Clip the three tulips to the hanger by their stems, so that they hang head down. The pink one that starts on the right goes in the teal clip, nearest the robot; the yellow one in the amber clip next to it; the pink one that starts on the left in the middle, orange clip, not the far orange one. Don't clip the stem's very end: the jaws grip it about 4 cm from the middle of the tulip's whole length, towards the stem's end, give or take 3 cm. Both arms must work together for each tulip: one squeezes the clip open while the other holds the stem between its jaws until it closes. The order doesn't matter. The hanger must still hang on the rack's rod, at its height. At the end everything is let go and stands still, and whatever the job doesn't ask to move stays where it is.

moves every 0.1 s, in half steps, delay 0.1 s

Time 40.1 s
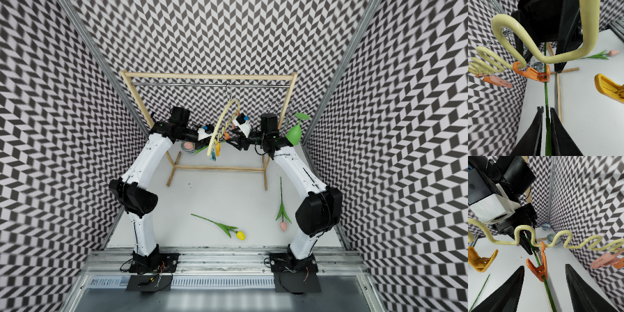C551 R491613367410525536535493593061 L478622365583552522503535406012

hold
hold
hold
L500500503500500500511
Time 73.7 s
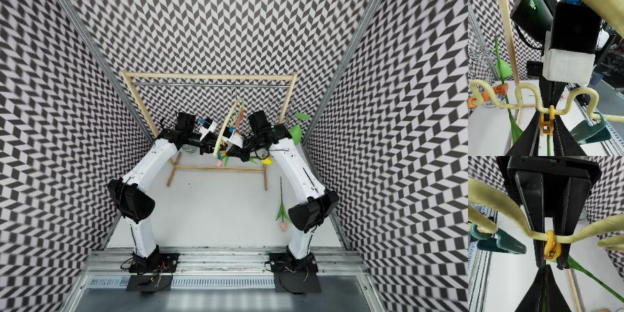C551 R489621345424563513515498599004 L489611346597516482483490402017

L498508494501498502492
L499508498498498504493
L497506497497498503493
L499506498495496504490
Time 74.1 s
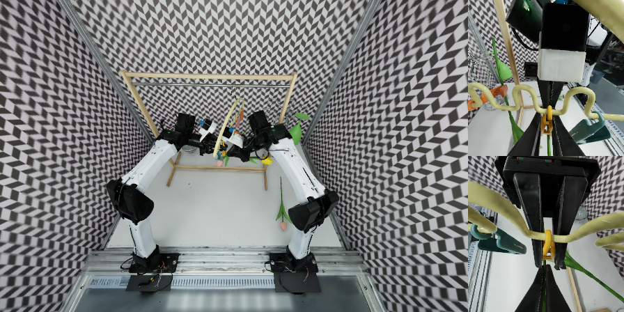C551 R489621345424563513515499599004 L489611345597515482483492402017

L499506498495496504490
L499506498495498504490
L498506501495498504490
L498506501
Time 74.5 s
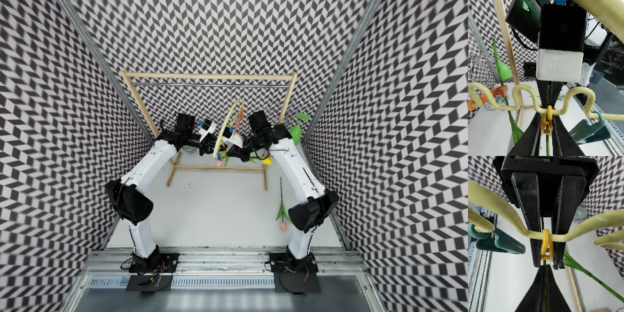C551 R489621345424563513515499599004 L489611345597515482483491402016

L500506503
L500506503
L500506503
L500506503
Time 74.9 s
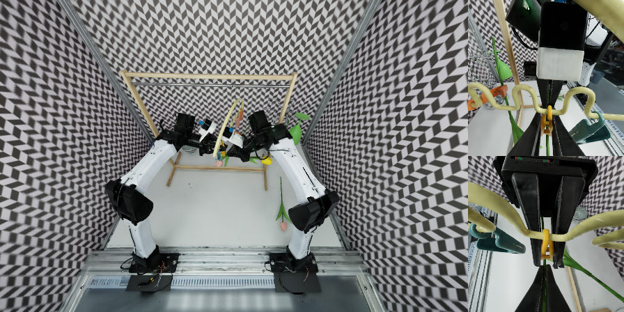C551 R489621345424563513515498599004 L489611345597516482484491402016

L500506503
L500506503
L500504503
R501494504 L501506504496498501507
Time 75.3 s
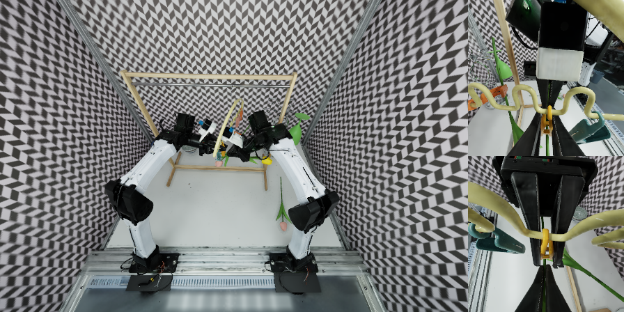C551 R489621345424563513515498599004 L489611345597516483484491402016

R501490507 L502506506491498502500
R501488507 L501506507491500502500
R498494510 L501506507484500503514
R497508508 L502508511477500504500
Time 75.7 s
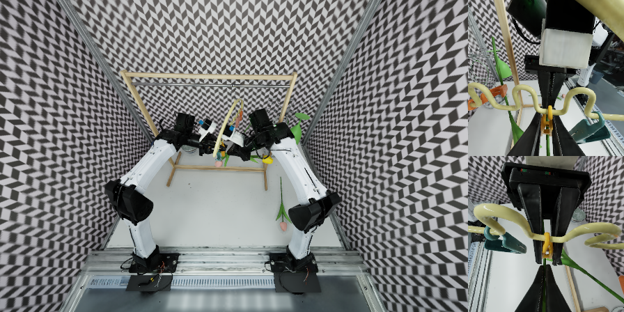C551 R490618344423563514515497599004 L489611345597517482485486402022

R495514510 L502510514476500503500
R495512515 L502504514477500501494
R495510515 L502500511486502499493
R492510512 L502498509492502497495
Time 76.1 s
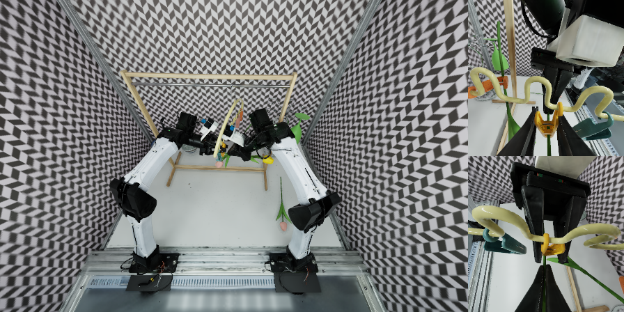C551 R490619345424564513516498599004 L489613346596518481486472405026

R494504505 L502496509
R497500503 L500494506503502495500
L500494506505502493500
L500492506506502495500
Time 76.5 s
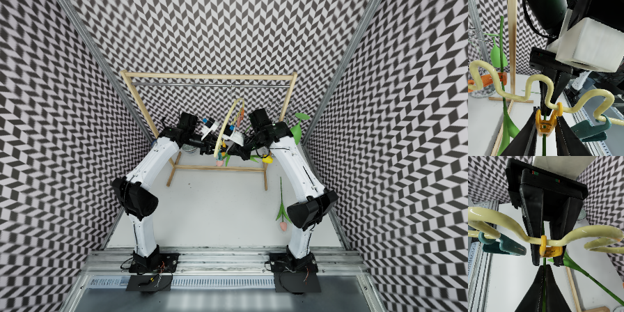C551 R490619346424563513516499599004 L490613346596518480487470406026

L501494504506502495500
L501492502506502495500
L501494502506502495500
L501494502506502495500
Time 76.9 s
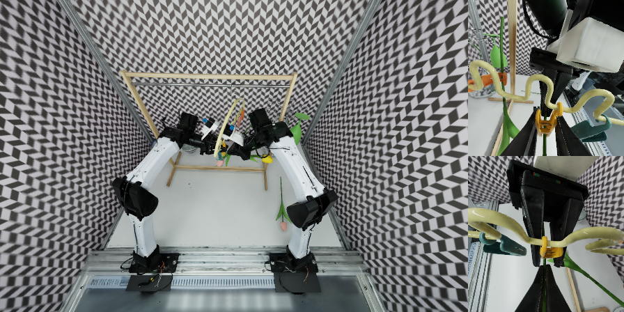C551 R490620346424563513516499599004 L490613346596517480486470406026

L501492502506502498500
L500492500
L500494500
L499494498
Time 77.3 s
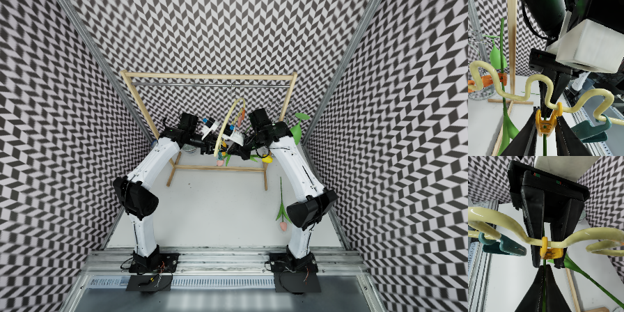C551 R490620346424563513515498599004 L490613347596517479485471406025

L499494498
L499494498
L499494498
L500496500
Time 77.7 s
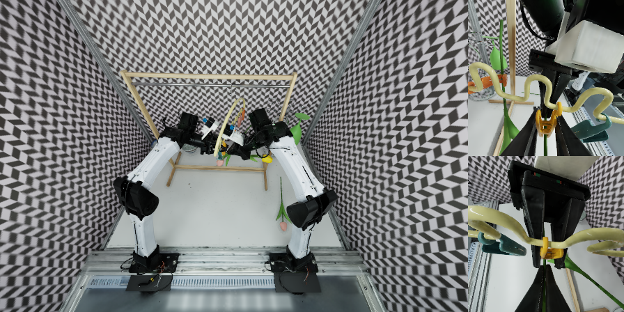C551 R490619346423563513515499599004 L490613347596517479485472405025

hold
hold
hold
hold
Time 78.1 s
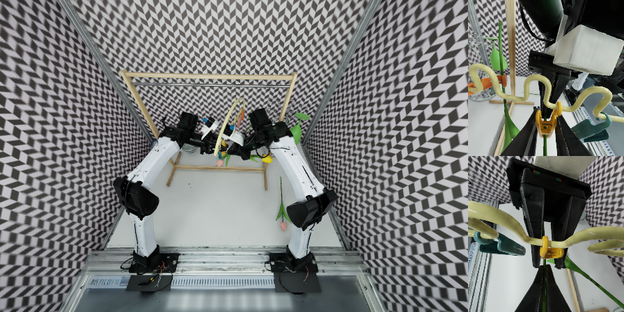C551 R490620346423563513515499599004 L490612347596517479485472405025

R500504497
R500506497
R499506498
R500506497
L500500503493500501505
L500502506484500500505
L500502506489500502511
